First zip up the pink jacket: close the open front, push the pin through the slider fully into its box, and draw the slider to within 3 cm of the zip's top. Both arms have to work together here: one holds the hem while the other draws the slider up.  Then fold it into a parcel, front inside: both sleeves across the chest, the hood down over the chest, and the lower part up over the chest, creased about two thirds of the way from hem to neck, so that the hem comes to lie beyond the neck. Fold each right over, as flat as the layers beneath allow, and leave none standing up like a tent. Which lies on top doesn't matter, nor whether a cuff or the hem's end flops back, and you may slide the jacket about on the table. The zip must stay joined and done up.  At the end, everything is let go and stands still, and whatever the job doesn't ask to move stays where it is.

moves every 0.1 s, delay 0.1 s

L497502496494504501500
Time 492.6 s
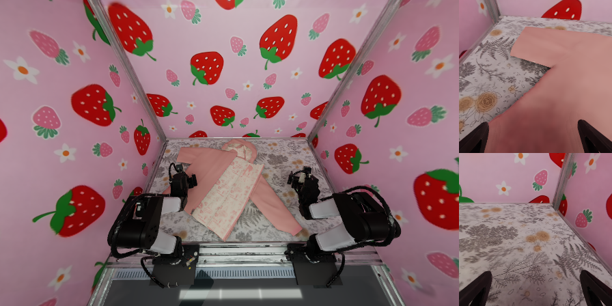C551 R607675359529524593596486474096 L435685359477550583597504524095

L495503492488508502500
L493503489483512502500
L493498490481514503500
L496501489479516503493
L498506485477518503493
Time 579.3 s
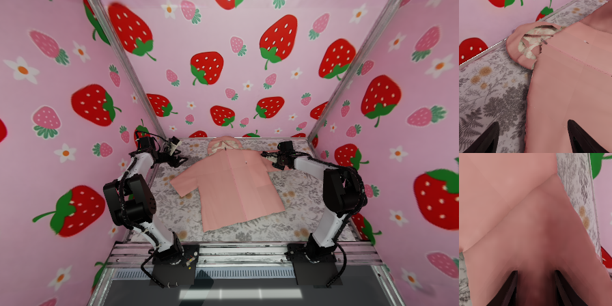C551 R576682387501580560531442576040 L438657377558558557571497430073

R491489495506497471490
R491491495505497471490
R490493496505498471490
R490495496504498472490
R490497496504498472490
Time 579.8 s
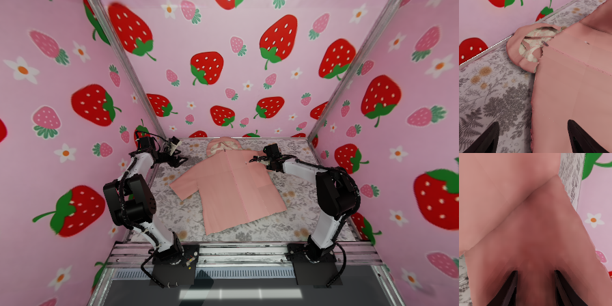C551 R569678385528568568506428569040 L438657377558558557571497430073

R490499497503498472490
R490501497502498472490
R490502497502498472490
R490504496502499473490
R495504497500499480490
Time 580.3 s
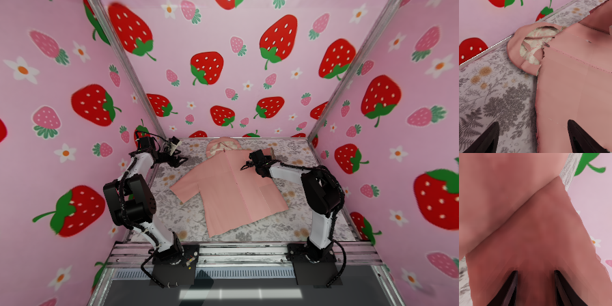C551 R562678384547549573482424562039 L438657377558558557571497430073

R496505498499499482490
R495506498497498484490
R495510498497498484470
R495510498496497488471
R494515495493496489486
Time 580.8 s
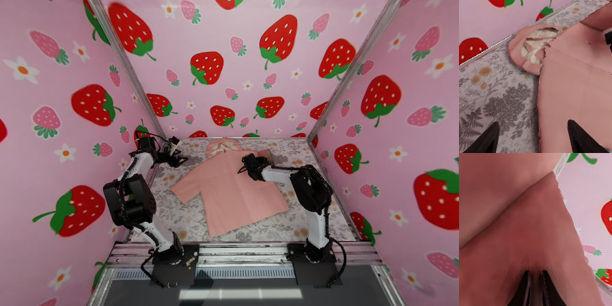C551 R561676384557535575471424558014 L438657377558558557571497430073

R493517495493496488486
R493518496493496487486
R492518496493496486490
R495517497492496489490
R498517498491496493490
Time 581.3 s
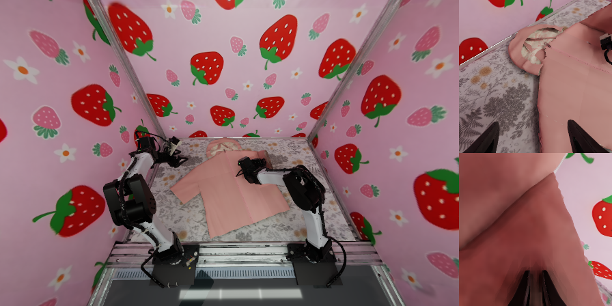C551 R558677383561524575462426555014 L438657377558558557571497430073

R499516498490495495490
R499516498489495496490
R499516498489495496490
R500516499489495497490
R500516498489495497490
R500516498489495497490
R499516498489495497490
R497516498489495497514
R494516497490495497514
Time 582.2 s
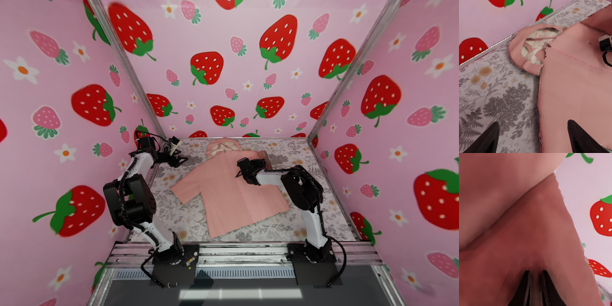C551 R558678383562524575460428556020 L438657377558558557571497430073

R487518496489495502512
R480511497491496509500
R473507497491495515500
R470505495491494519500
R470502494492495521500
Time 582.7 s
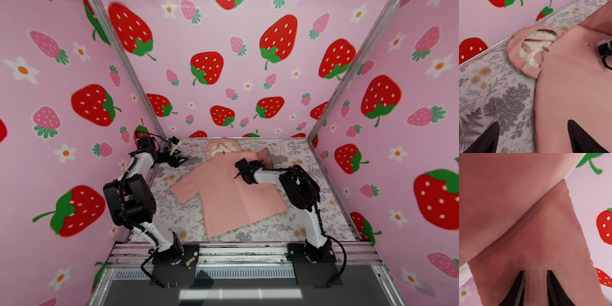C551 R554682381559535573465430562025 L438657377558558557571497430073

R470497495493496523500
R470491497495497525500
R470487498497498526500
R469479499498499527500
R466471500498499528500
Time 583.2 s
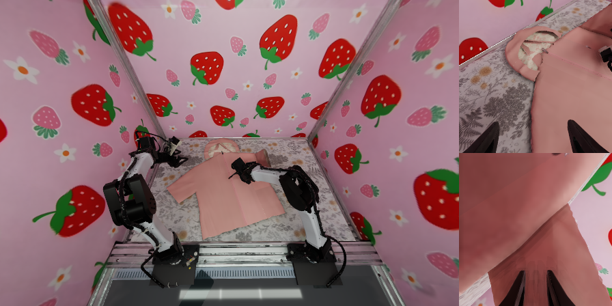C551 R548686378550552569477431569025 L438657377558558557571497430073

R463463500499499529500
R462459499500499530500
R463456498500499530500
R463452497500499530500
R470453500502499525500
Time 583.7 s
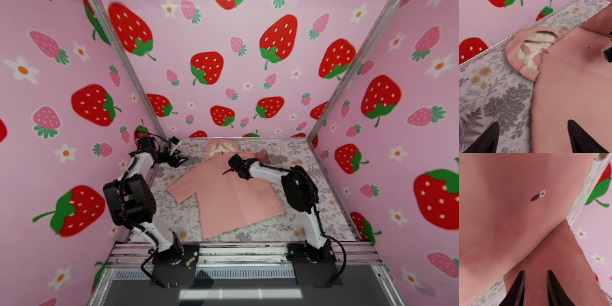C551 R538683376537568563496433574025 L438657377558558557571497430073

R477456501504499520500
R483461502505499515500
R485464504505498512500
R485463505506498512500
R485462506507498512500
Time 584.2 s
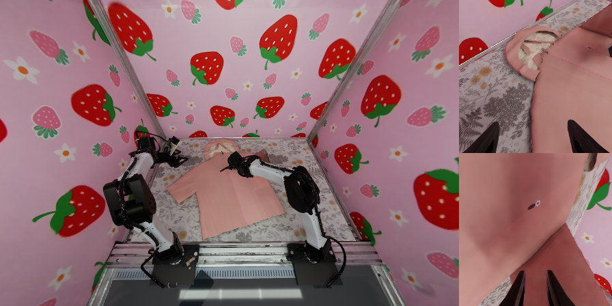C551 R537682375533572561500435576025 L438657377558558557571497430073

R487463506507498511500
R490470506506499508500
R493483505504499505500
R497497503
R500506500
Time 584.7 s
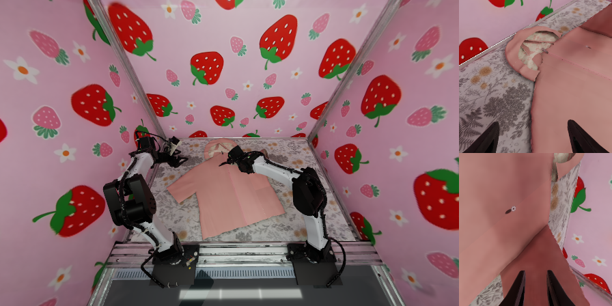C551 R533671377525570567506430571025 L438657377558558557571497430073

R501506499
R501506499
R502506499
R502506499
R502506499
R502505499
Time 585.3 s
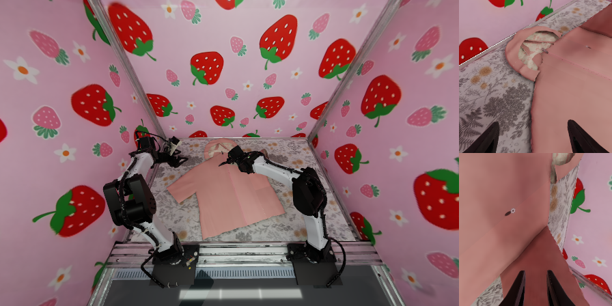C551 R533671377525570567506430571025 L438657377558558557571497430073

R501504499
R501504500
R501503500
R501502500
R501502500
R500502500
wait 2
R506495498497504504500
R512488495495508508500
R517481492492512513500
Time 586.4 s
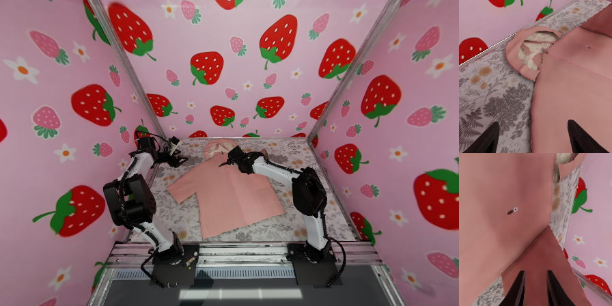C551 R534672375525573563508433574025 L438657377558558557571497430073

R519473492491514516500
R523467491491515518496
R524464489491515518500
R522462485491515519495
R520460485491515519500
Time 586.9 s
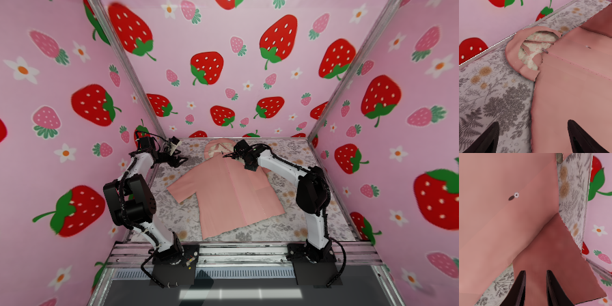C551 R541666374522584550531445578023 L438657377558558557571497430074

R525466487491515519500
R531473488491515519500
R535479489490515519500
R535480490490515519500
R532482490490514519500
